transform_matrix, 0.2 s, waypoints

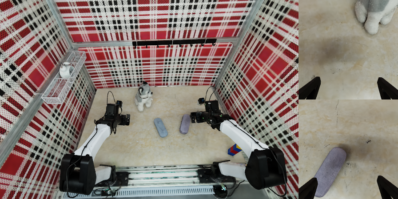R 336 -260 143, 63 8 -77, 13 -99 0, 94. L 338 257 142, 64 -10 -77, -14 -99 1, 93. Camera -135 68 881, 65 0 -76, -3 -100 -2
right matrix: 0.763 0.128 0.633 0.336 0.097 -0.992 0.084 -0.260 0.639 -0.002 -0.769 0.143; gripper: 0.094
left matrix: 0.759 -0.143 0.636 0.338 -0.106 -0.990 -0.096 0.257 0.643 0.006 -0.766 0.142; gripper: 0.093

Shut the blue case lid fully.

right matrix: 0.762 0.127 0.635 0.336 0.096 -0.992 0.083 -0.260 0.640 -0.002 -0.768 0.143
left matrix: 0.757 -0.143 0.638 0.339 -0.105 -0.990 -0.097 0.256 0.645 0.006 -0.764 0.143; gripper: 0.094
